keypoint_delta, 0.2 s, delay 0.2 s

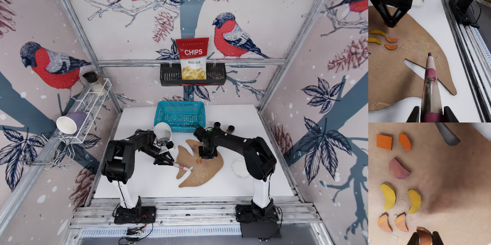R 134 846 414, 1 100 1, 100 -1 0, 12. L -73 788 359, 81 52 -28, -11 -33 -94, 24. Camera 891, 0 77 63, 100 0 0

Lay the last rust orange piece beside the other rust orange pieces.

R496515497514500492489500493 L500500500503508522497492478
